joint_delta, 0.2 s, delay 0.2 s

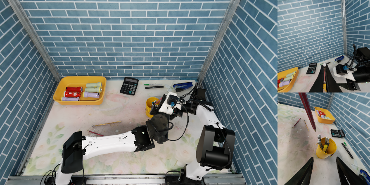R joints -13 91 63 -34 -62 -79, 365 -235 177, 41 81 -43, 91 -29 30, 57. L joints -75 118 102 26 -63 22, 282 -186 366, 97 -21 8, -19 -96 -23, 6. Camera -124 -62 888, 64 -1 -77, -1 -100 0

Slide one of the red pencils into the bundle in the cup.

R500500500500500500501 L513505480561521510494
